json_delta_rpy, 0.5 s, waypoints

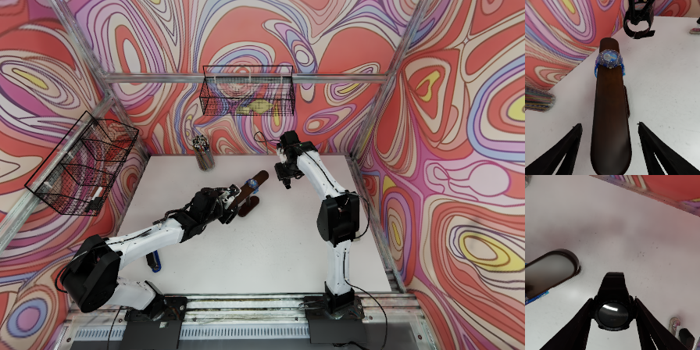R 465 -159 174, 35 12 -93, 32 -95 0, 53. L 345 60 153, 70 -45 -56, -66 -70 -27, 73. Camera -125 -61 899, 63 0 -78, -1 -100 0

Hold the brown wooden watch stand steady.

{"right": {"rotation": {"roll": 0.5, "pitch": 0.1, "yaw": -0.6}, "grip": 0.13}, "left": {"position": {"x": 4.0, "y": 0.0, "z": -6.0}, "rotation": {"roll": -0.5, "pitch": -0.4, "yaw": 1.0}, "grip": 0.79}}
